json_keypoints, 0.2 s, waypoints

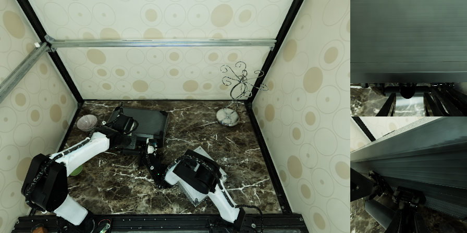R 346 103 51, 83 47 -30, 33 -84 -42, 17. L 357 161 106, 43 -7 -90, -15 -99 1, 40. Camera -120 -54 892, 64 -1 -77, -1 -100 1
{"right": {"points": [246.2, 46.2, 86.6, 339.7, 118.5, 58.9, 351.8, 87.6, 43.4]}, "left": {"points": [304.7, 169.0, 213.7, 352.3, 130.9, 106.0, 361.0, 190.1, 105.6]}}

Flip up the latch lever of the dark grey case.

{"right": {"points": [247.7, 44.6, 88.1, 343.5, 111.2, 58.2, 350.4, 94.5, 49.6]}, "left": {"points": [305.6, 168.7, 210.9, 352.3, 131.2, 102.7, 361.2, 190.1, 102.5]}}
